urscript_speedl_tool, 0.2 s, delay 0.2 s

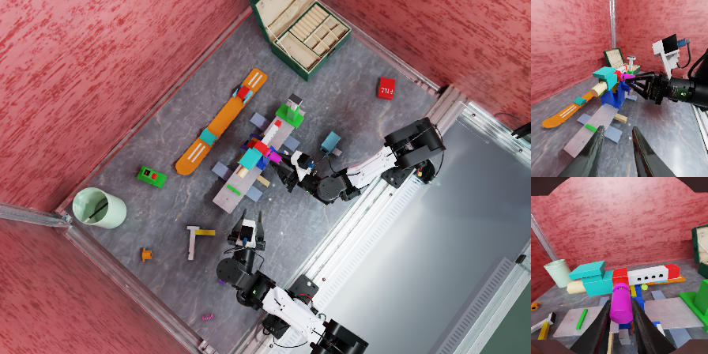R 37 1149 289, -82 1 58, 57 17 80, 24. L -32 1135 128, 18 14 97, 98 0 -18, 34. Camera 1323, 0 98 20, 100 0 0

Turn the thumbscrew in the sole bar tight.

speedl(in_tool([0.002, 0.000, 0.004, -0.01, 0.01, 1.35]), a=5) # right
rq_move(201) # right
speedl(in_tool([0.000, 0.000, 0.000, 0.00, 0.00, 0.00]), a=5) # left
rq_move(158) # left
